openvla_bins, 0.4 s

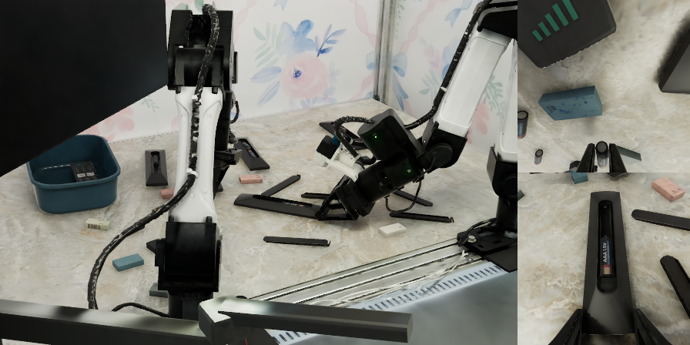R 124 67 1404, -75 45 49, 34 -37 86, 43. L -95 42 1396, -11 98 17, 97 14 -20, 9. Camera 639, 1 -92 -40

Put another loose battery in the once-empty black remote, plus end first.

128 128 128 128 128 128 91 138 119 132 139 77 107 0
